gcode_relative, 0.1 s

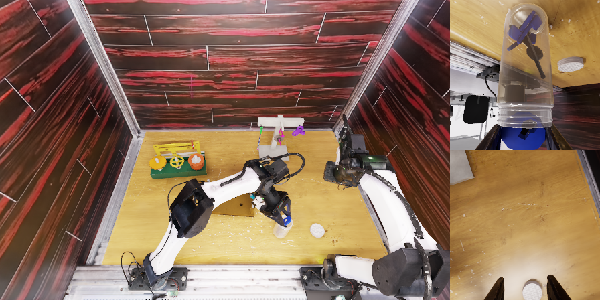R 292 -332 214, 41 -13 -90, -32 -95 -1, 40. L 167 -149 132, -47 -53 -71, 76 -65 -2, 39. Camera -124 62 885, 63 0 -77, 0 -100 -1

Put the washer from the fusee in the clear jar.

T1 G91 G1 X0.0 Y0.0 Z0.0 A0.0 B0.0 C0.0 S40.0
T2 G91 G1 X-0.3 Y-0.2 Z-0.1 A0.1 B0.1 C0.0 S0.0
